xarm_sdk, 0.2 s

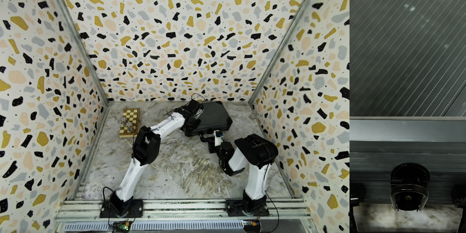R 382 -195 45, 93 19 -32, 20 -98 0, 47. L 455 -77 119, 44 -36 -82, -64 -77 0, 0. Camera -136 69 877, 65 -2 -76, -1 -100 2
right.set_servo_cartesian([382.2, -195.0, 44.8, 179.8, -71.3, 11.7])
right.set_gripper_position(405)
left.set_servo_cartesian([454.8, -76.5, 118.5, 179.9, -34.7, -39.8])
left.set_gripper_position(0)

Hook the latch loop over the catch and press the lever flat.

right.set_servo_cartesian([398.9, -194.8, 55.1, 179.5, -75.6, 11.5])
right.set_gripper_position(401)
left.set_servo_cartesian([459.5, -80.2, 125.6, 180.2, -37.3, -39.9])
